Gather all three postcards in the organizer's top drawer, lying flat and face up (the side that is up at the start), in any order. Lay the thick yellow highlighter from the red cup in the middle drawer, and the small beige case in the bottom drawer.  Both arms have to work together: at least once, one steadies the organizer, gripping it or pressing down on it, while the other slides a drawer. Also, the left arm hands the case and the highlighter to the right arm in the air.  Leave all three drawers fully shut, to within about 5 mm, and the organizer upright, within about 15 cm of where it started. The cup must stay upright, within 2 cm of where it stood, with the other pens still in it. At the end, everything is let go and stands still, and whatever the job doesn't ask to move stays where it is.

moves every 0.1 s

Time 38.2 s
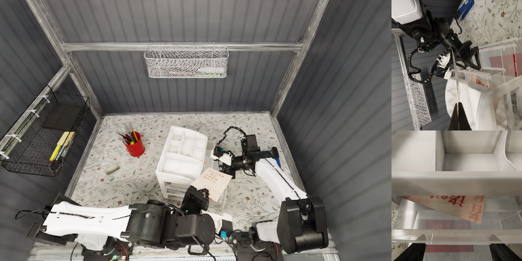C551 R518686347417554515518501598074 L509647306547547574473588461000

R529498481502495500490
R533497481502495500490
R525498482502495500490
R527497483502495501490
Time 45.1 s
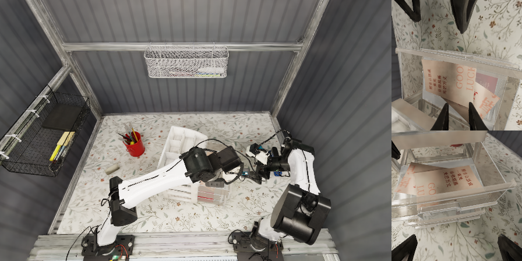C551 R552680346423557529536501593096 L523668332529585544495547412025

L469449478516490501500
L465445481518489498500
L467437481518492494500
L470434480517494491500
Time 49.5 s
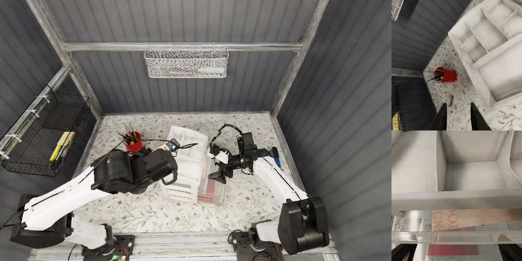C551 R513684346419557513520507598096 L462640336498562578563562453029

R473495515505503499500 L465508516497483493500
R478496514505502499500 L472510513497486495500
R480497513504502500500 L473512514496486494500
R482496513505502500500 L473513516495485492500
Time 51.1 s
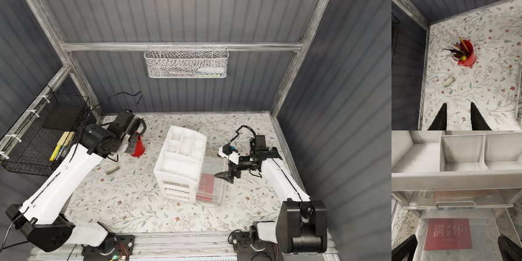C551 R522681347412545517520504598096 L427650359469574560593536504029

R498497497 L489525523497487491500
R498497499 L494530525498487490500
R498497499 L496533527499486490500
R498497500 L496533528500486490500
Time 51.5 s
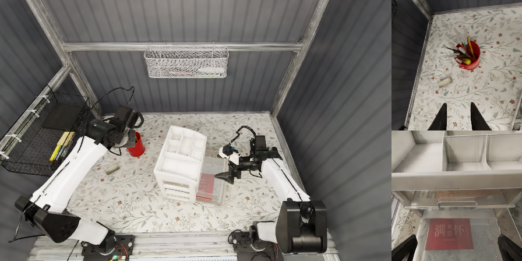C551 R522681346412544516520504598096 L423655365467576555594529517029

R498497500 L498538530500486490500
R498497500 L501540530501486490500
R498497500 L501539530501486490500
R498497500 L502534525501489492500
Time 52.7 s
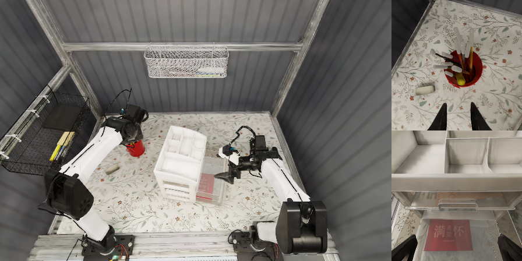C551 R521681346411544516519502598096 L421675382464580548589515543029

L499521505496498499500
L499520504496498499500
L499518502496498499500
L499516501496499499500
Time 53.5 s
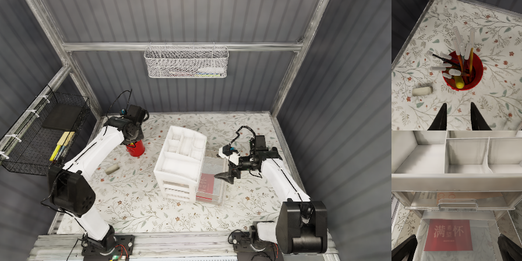C551 R521681346411544516519502598096 L421678383463580547588514545029

L500513499496500500500
L500508499
L500503499
hold
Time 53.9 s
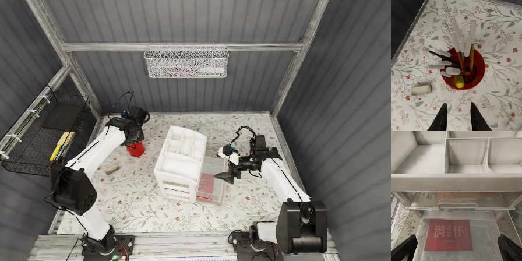C551 R521681346411544516519502598096 L421680383464582545588515544029

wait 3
L497513505495498497500
L495525510490496494500
L495528512489495494500
L496524512491497495500
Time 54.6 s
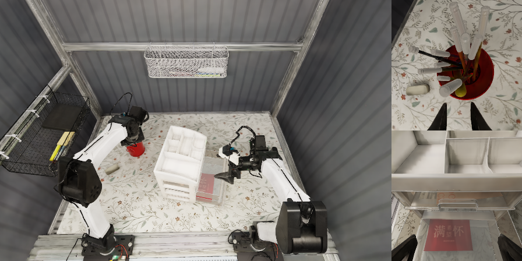C551 R521681346411544516519502598096 L418689386465587535587516547029

L498515510495499496500
L498509511497500497500
L497508511497500498500
L499505510
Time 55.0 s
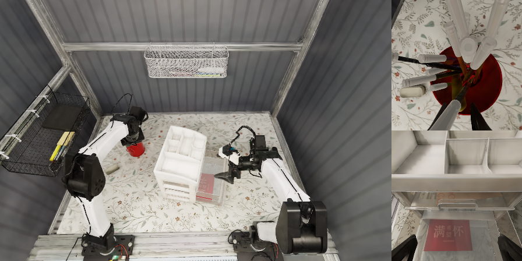C551 R521680346411544516519502598096 L417694389467589530586516549029

L499504507
L498503504
L497503505501501501500
L497505505
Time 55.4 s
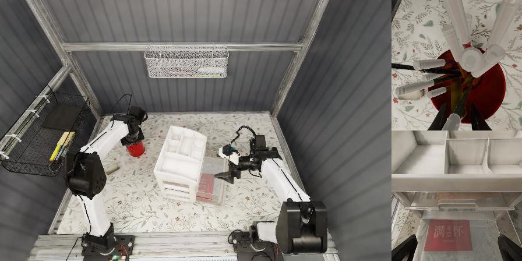C551 R521680346411544516519502598096 L416696390467590529586515549029

L496508504
L496508503499500502500
L496507501
L497505500
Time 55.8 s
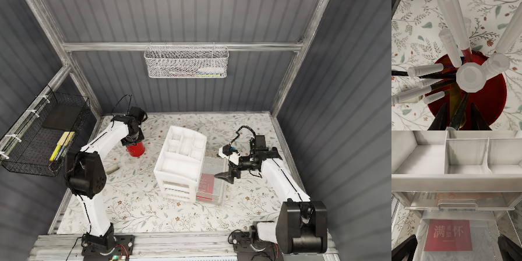C551 R521680346411544516519502598096 L416697391467589531586515549029

L498504499
L498504499
L498504498
L498503498
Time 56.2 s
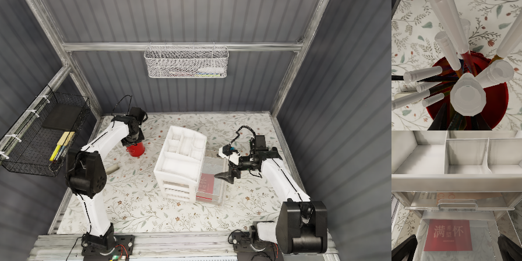C551 R521680346411544516519502598096 L416698391466589530585516550029

L498501498
hold
hold
hold
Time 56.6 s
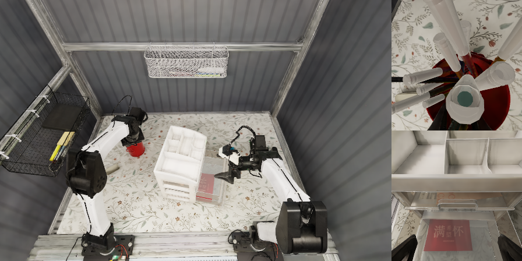C551 R521680346411544516519502598096 L415698391466589530585516549029

hold
R504498498493505497500 L500500499500501500470
R509496497486509495500 L500500499500501500470
R513493497480513493500 L500499500500500500483
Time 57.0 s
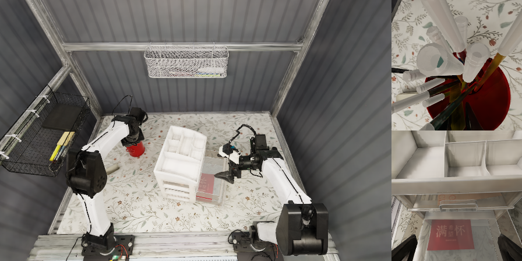C551 R522678346412546516522507597096 L415698391466589529586517548017

R516493496476515492500 L501499500500500499483
R517495496473517492500 L500488499500499500483
R517495495471519493500 L499478497
R516496496472519495467 L503464496502498500490
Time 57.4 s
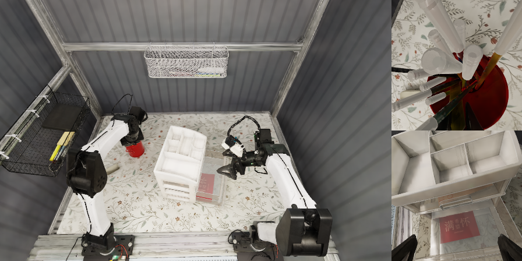C551 R525673346417552518534522592096 L415697390465590528586519548017

R516495496473519497467 L508455496504498500490
R513499496478516497483 L508460496505498500490
R512499497480515498500 L511458493508498500490
R511499498480515499500 L513456489510498501490
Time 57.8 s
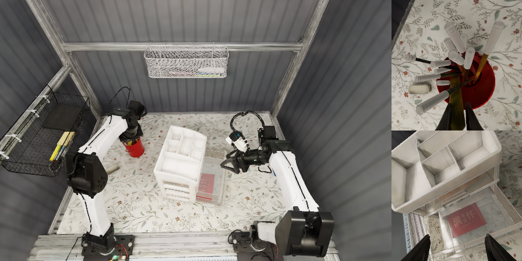C551 R529670346420557520548540578064 L417687388465590527585519549017

R511497500482515500500 L514451489513498500490
R510496501482515500500 L514441489517499499490
R510497501482516501500 L514437489519499499490
R510497501483515501500 L514440490518499499490
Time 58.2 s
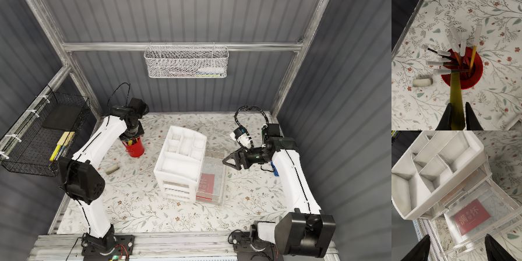C551 R531666346422558522557552564064 L421676385465587535586514549017

R510497502483516501500 L518443489518504497490
R510496502483516502500 L520445487518508496490
R510497502484516502500 L519449486517510495490
R511497503483517502500 L520450485518514494490
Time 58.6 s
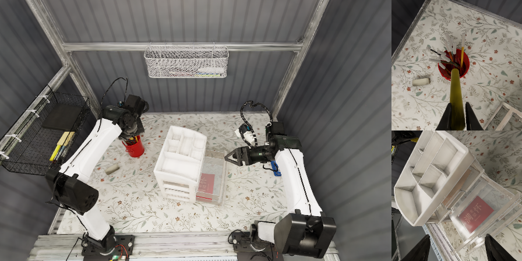C551 R533664346423559524562561550064 L426664381470583546589507545017

R511495503481519503500 L523453485519517493490
R509496503485516502500 L521463490516515493490
R510497503484516502500 L524460489517516492490
R511497503483517502500 L525458489518518491490
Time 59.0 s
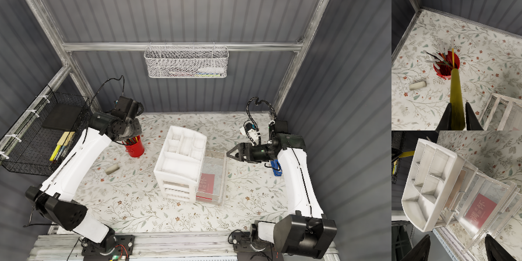C551 R535661347424559527565570531064 L430655375480578559594499534017

R510497503486515501500 L524463489516516492490
R510497503485516502500 L525457487518517491490
R511499503483517502500 L527453486520518490490
R510499503485516502500 L525460488518516491490
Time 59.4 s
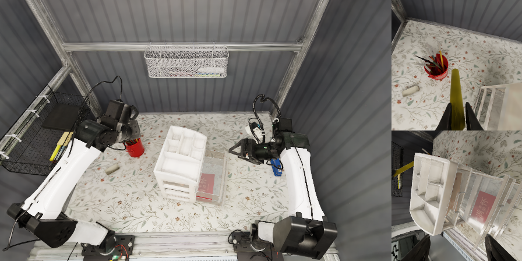C551 R537658348426560530565575512064 L435647369493573568598492519017

R511497504484517502500 L529457487519517491490
R511497504482518503500 L533456486521518491490
R511498504485515501500 L530463489518516492490
R511499505484516502500 L532463488519515492490
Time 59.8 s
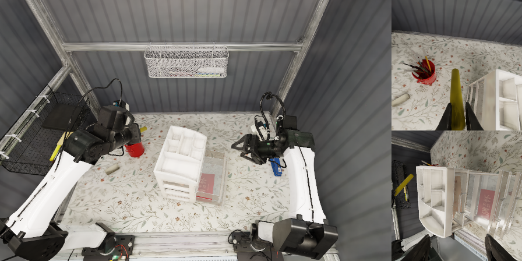C551 R539654348428561534562578492064 L442639363509564577599486501017

R512501505482518502500 L537461488521515492490
R511502505484516502500 L534466490519513493490
R511501504485515502500 L535469490519512493490
R511502504485515502500 L537471492519510493490
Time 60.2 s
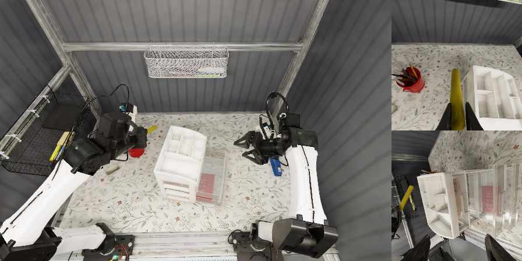C551 R541651348430562536556578474064 L453637359521556580598485484017

R512501505484516502500 L544474489519512494490
R510503505488512500500 L532473494516508493490
R509503505488512500500 L530473494516507493490
R510503504487512501500 L533474493516508492490
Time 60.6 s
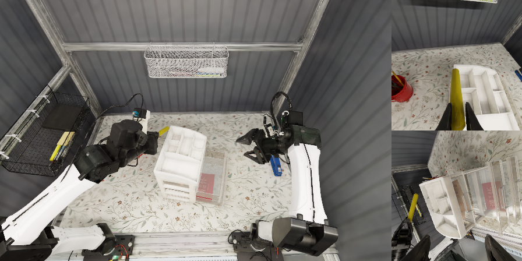C551 R543649349432563537550577460064 L464637356530550581595488472017

R511502505486514501500 L543478489516511493490
R510503505488512500500 L535477491515509493490
R510503505488512500500 L536476492515508492490
R510502505489512500500 L539478492515509492490
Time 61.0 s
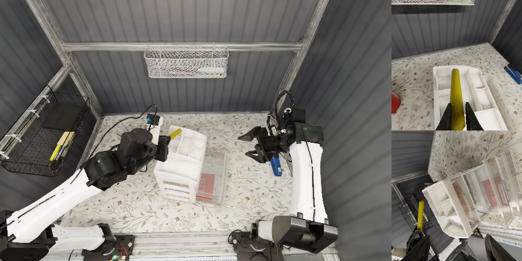C551 R544647349434565538544574449064 L475637351539544581591491461017

R511501506488512500500 L546481489514511493490
R510503506490510500500 L538481492512509493490
R508505505493507499500 L538480491512509492490
R506507504496503498500 L540480490513510491490
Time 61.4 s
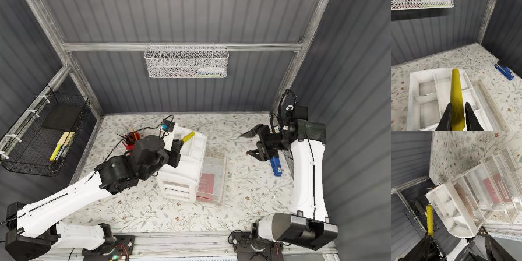C551 R545646350435566538538572442064 L487639348547539579587495450017

R505507504498501498500 L546481486513512491490
R505506504 L539481489512510492490
R505507505 L539482491511509491490
R505506505 L540484492511509490490
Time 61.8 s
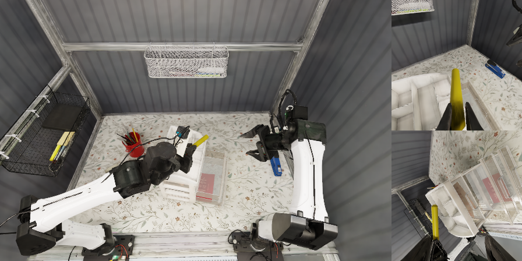C551 R545646350435566538538571441064 L499641345555535576581499441017

R505506505 L546488491511510490490
R505506505 L539488492510509491490
R505506505 L538490496509507490490
R504504503 L538491499508506488490
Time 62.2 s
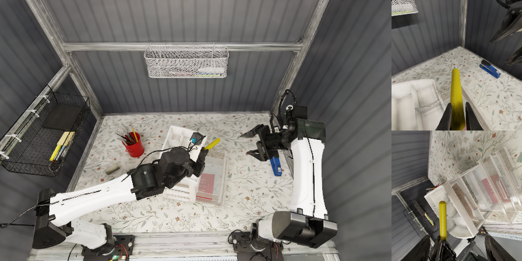C551 R546647351436567537538570440064 L510646345560532574577503436017

R503502502 L542495501508505488490
R501501501 L534493499507505489490
L528492499506504490490
L522487499505503489490
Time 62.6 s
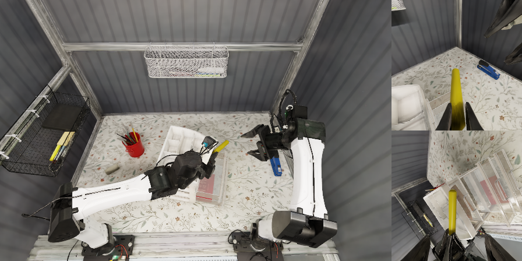C551 R546647351437568537539570440064 L518653347561530573576504435017

L522488499505503489490
L520490498504503490490
L518488497504503491490
L516485496504503490490
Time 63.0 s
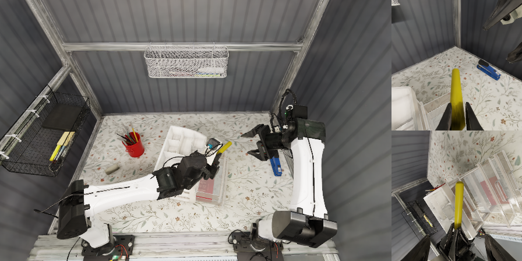C551 R546647351437568538539570440064 L522657348561530573576505435017

L515483496504503490490
L515483496504503490490
L514483496504503491490
L514483496504503491490
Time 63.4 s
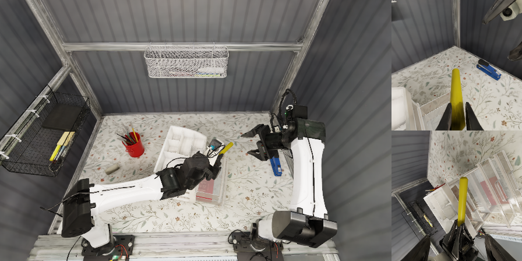C551 R546647351437568538539570440064 L524659349561530573576505435017

L513481495504503491490
L512479495504503490490
L511477495504503490490
L510475494504503490490
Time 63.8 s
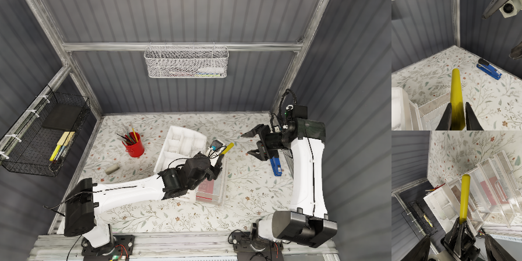C551 R546647351437568538539570440064 L525661349561531573575505435017

L510476494503503490490
L510476494503503490490
L510476494503503490490
L509477495503502491490
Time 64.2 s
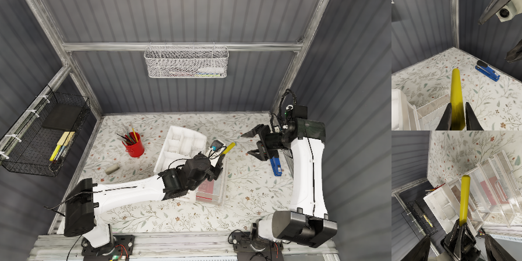C551 R546647351437568538539570440064 L526659348563528573575504434017

L506480497503501492490
L504484499502501494490
L502489500501500496490
L500493500
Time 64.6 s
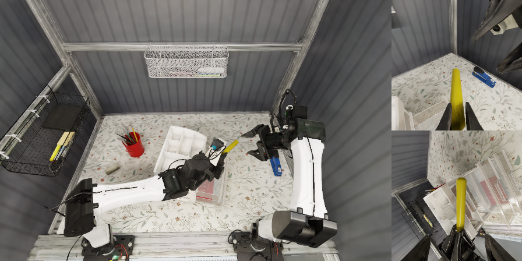C551 R546647351437568538539570440064 L527655348565523573575501433017

L499497500
hold
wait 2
R492510508502502499500
R485518515502504499500
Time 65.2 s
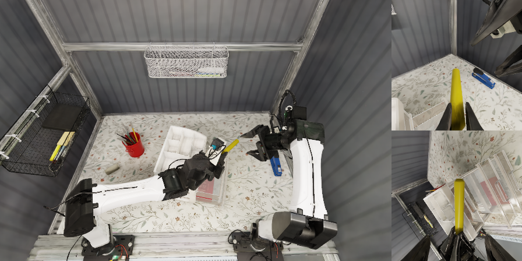C551 R546648351437568538538570440064 L528655348565523573575501433017

R482522520502505499500
R490511521504505499500
R493508519504504498500
R492508514503501498500
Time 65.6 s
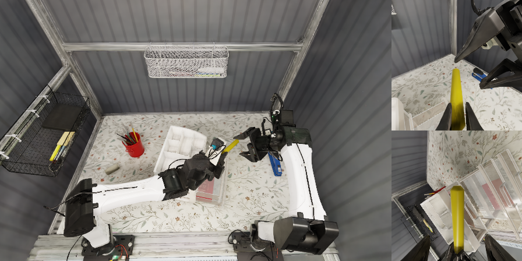C551 R540655355438568539537570439064 L528655348565523573575501433017

R488510509
R490509507
R492507507502500499500
R494505506
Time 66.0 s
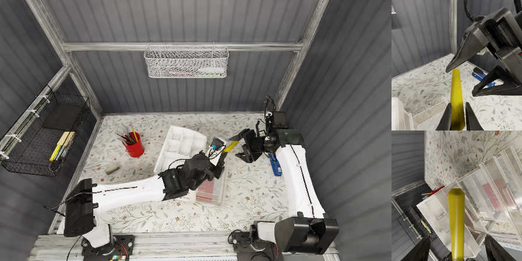C551 R537659356437568538538569439064 L527655348565523573575501433017

R494505506502499499500
R494505505
R494505505
R495505504502499499500
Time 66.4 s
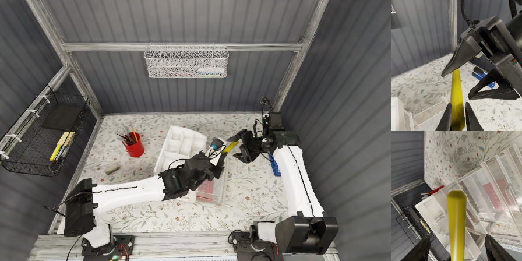C551 R535661356437568537538569439064 L527655348565523573575501433017

R497502504
R498500504
R499498503
R499499502
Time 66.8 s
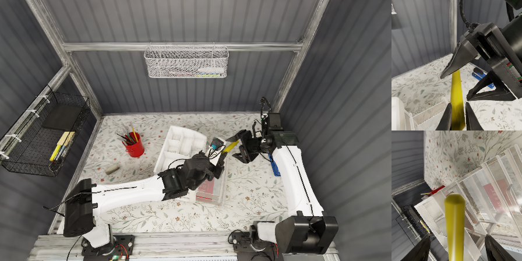C551 R535661356436568537538570439064 L527655348565523573575501433017

R499499502
R499499502
R499500502
hold
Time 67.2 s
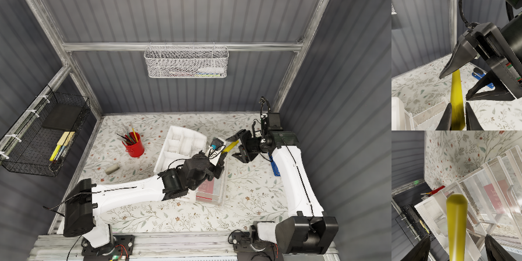C551 R534661357437568538539570440064 L527655348565523573575501433017

hold
hold
hold
hold
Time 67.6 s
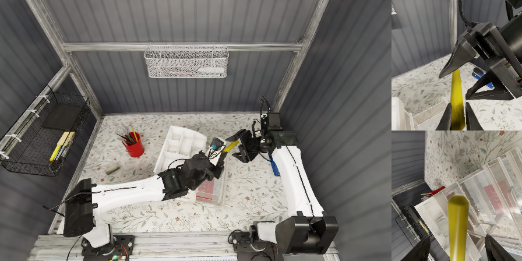C551 R534661357437568538539570441064 L527655348565523573575501433017

R500500500500500500460
R500500500499500500460
R500500500500500500460
R500500500500500500475
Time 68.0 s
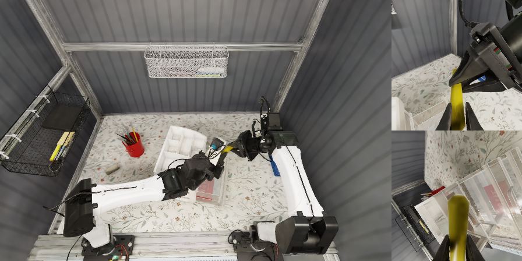C551 R534661357437568538539570441018 L527655348565523573575501433017

R500500500500500500483
R500500500500500500483
R500500500500500500483
hold
L500501500500500500519
L500501500500500500519
R500502500500499499490 L489498490502500503516
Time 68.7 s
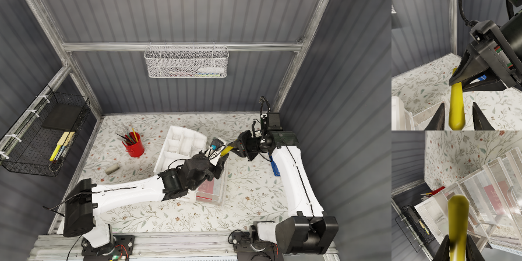C551 R534661357437568538539570441018 L527655347565524573575501433034

R501504500501499498490 L479494479504500505500
R501505500501498497490 L476492476505500505500
R497514497503493492490 L480491478511501510509
R493522493504488488490 L485497484515502515509
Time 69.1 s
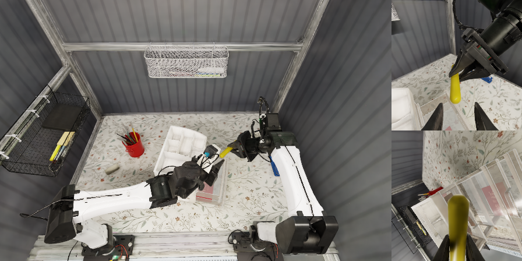C551 R534663356439570537544569442018 L521652339566522572572508431041

R490530489504484485490 L490507487518502520505
R490532488505482483490 L493509489519503522500
R490532489506482483490 L495506491519503522500
R490532490506481482490 L495502492520503521500
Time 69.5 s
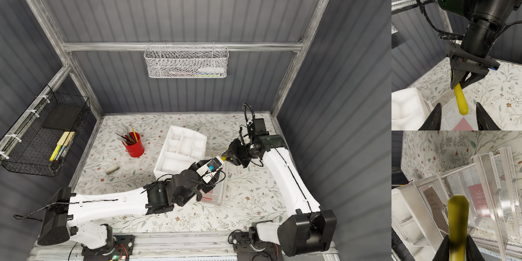C551 R529673351444578527563561453018 L519655334566524572564533431043

R491531491506482482490 L494501492520503520500
R491531492506482482490 L494503492520503520500
R490533493506483483490 L495503493520503520500
R490535493505483483490 L496501493520503519500
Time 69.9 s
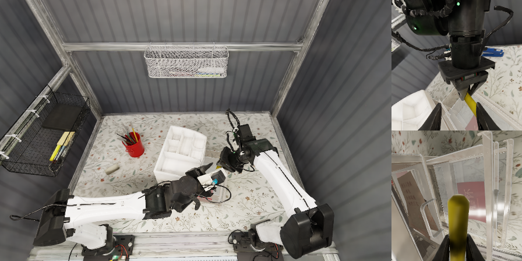C551 R524681347451585521579553468018 L517657331565524572553554434043

R490540496504487484490 L496500493520503519500
R490544499502490485490 L496500492519503518500
R495533503502495490490 L497498496515502513500
R496533506501498492490 L497498496515502513500
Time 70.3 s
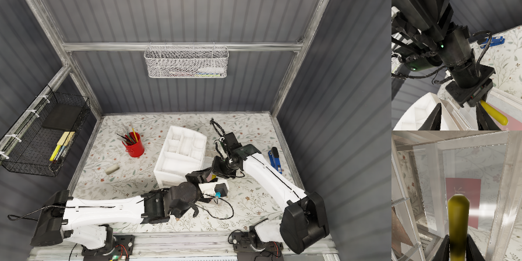C551 R520693343461591515589542480018 L516659328565524572537573442043

R496535507501500494490 L497498495516502514500
R495535503499499495490 L497500492517502515500
R497531500498499497490 L497501491517503515500
R499516502 L498500495511501509500
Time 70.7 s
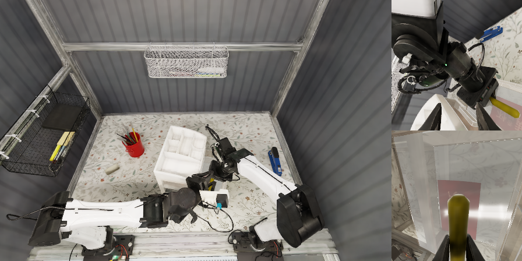C551 R518703344464592515591538482018 L516661324564524573521586453043

R502509501 L500497499505500503500
R502504500499500498522 L500494502
R502502499498500498522 L501494502
R502503499498500498518 L501494502
